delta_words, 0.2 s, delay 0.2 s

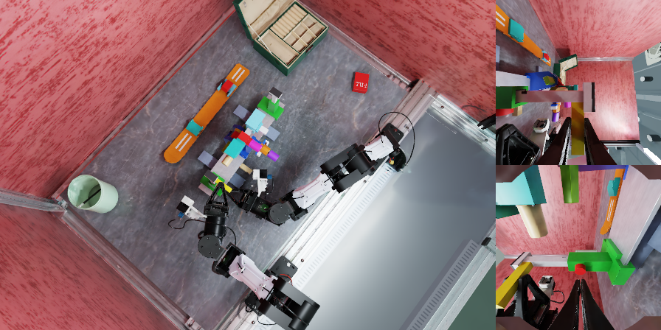R -56 1205 165, -90 -1 44, -1 100 1, 0. L -76 1107 163, 13 0 99, 0 -100 0, 16. Camera 1323, 0 98 20, 100 0 0

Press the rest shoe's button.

R left 14 down 1 away 6 ccw 1 tipright 1 L tipaway 0 close 16
